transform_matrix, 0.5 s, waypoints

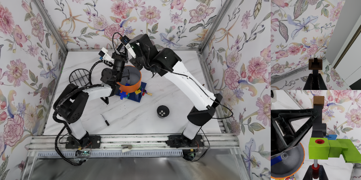R 336 -16 389, 79 22 -58, 54 -69 47, 10. L 410 54 387, 80 -23 56, -54 14 83, 8. Camera -159 4 903, 50 -1 -87, -1 -100 0
right matrix: 0.293 0.545 0.786 0.336 0.686 -0.692 0.224 -0.016 0.666 0.474 -0.577 0.389; gripper: 0.010
left matrix: 0.273 -0.539 0.797 0.410 0.962 0.142 -0.234 0.054 0.013 0.830 0.557 0.387; gripper: 0.008

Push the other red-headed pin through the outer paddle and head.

right matrix: 0.281 0.540 0.794 0.335 0.673 -0.700 0.238 -0.016 0.684 0.468 -0.560 0.397; gripper: 0.000
left matrix: 0.281 -0.539 0.794 0.409 0.960 0.143 -0.242 0.052 0.017 0.830 0.557 0.386; gripper: 0.000
